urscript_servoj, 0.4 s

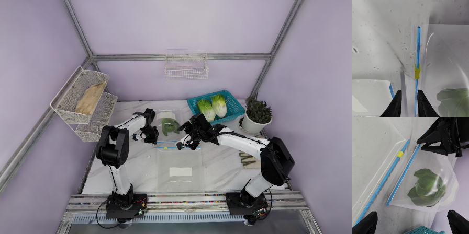R joints 42 91 64 -21 -10 -88, 302 8 148, 38 57 -73, 59 46 66, 93. L joints -15 106 74 -54 12 -105, 330 181 56, 1 -22 -98, 100 -2 1, 21. Camera -162 52 874, 65 0 -76, -1 -100 -1
servoj([0.7282, 1.5873, 1.1208, -0.3632, -0.1673, -1.5320]) # right
rq_move(3) # right
servoj([-0.2565, 1.8473, 1.2945, -0.9396, 0.2063, -1.8257]) # left
rq_move(199) # left

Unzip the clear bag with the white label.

servoj([0.7129, 1.5206, 1.0975, -0.4412, -0.1814, -1.7112]) # right
rq_move(0) # right
servoj([-0.2539, 1.8215, 1.2985, -0.9000, 0.2055, -1.8283]) # left
